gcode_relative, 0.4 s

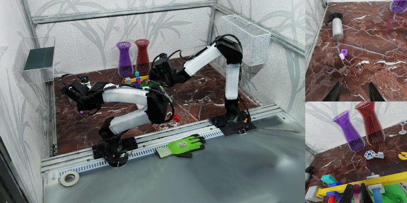R 318 21 175, 95 16 -28, 3 -91 -41, 13. L 188 377 153, 82 -2 -57, -3 -100 0, 41. Camera -805 397 861, 76 -26 -60, -32 -95 0

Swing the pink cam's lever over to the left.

T1 G91 G1 X-0.2 Y18.3 Z3.8 A-15.4 B-0.7 C0.4 S10.2
T2 G91 G1 X0.0 Y0.0 Z0.0 A0.0 B0.0 C0.0 S42.2
